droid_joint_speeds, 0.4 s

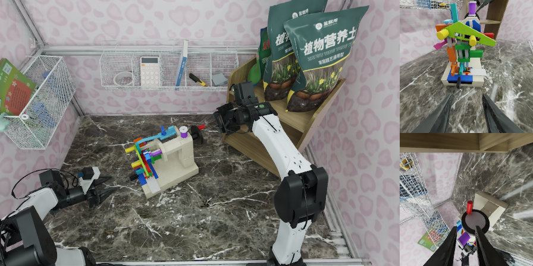R joints 15 105 105 -47 -24 79, 453 -108 256, 48 56 -68, -61 -34 -71, 32. L joints 29 80 37 -35 71 78, 272 270 130, 51 -80 -30, -84 -54 -1, 49. Camera -122 -55 879, 64 0 -77, -1 -100 -1

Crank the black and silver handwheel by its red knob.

[-0.01, 0.00, 0.00, 0.00, -0.02, -0.02, 0.66, 0.00, 0.00, 0.00, 0.00, 0.00, 0.00, 0.47]
